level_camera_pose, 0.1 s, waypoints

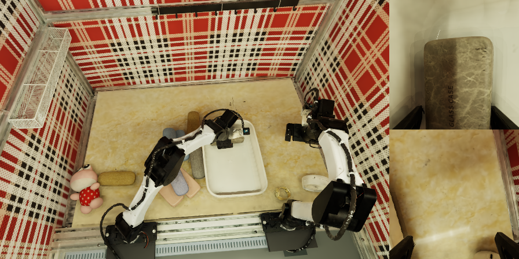R 406 809 441, 6 92 39, 99 0 -15, 92. L 132 942 516, 32 87 38, 8 37 -92, 76. Camera 977, -2 86 51, 100 2 0
R602702360506592539599500485092 L533735379532587538508537408076

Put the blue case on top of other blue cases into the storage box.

R601702360506592539599500485092 L533728377531586540510539408075
